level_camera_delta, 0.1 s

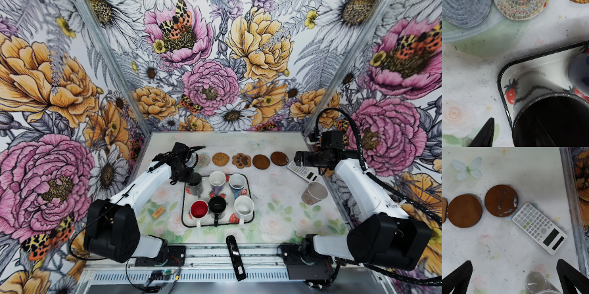R 410 598 425, 4 84 55, 100 0 -7, 93. L -170 676 373, 6 96 28, 98 0 -20, 39. Camera 794, 0 76 65, 100 0 0

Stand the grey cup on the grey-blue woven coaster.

R500500500 L501506502501500500501
